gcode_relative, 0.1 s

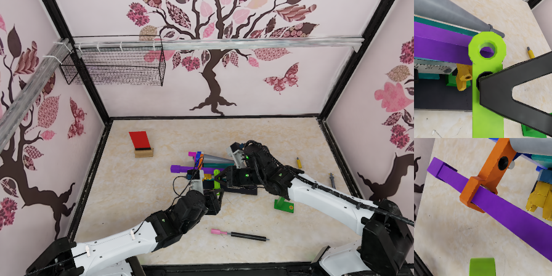R 274 13 189, 28 77 -58, 29 -64 -71, 12. L 232 28 170, 70 -57 -42, -27 -77 58, 38. Camera -126 64 894, 64 -1 -77, -3 -100 0

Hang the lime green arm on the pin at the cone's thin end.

T1 G91 G1 X0.0 Y0.0 Z0.0 A0.0 B0.0 C0.0 S0.0
T2 G91 G1 X-6.5 Y3.7 Z6.0 A-0.3 B-0.3 C0.0 S37.7
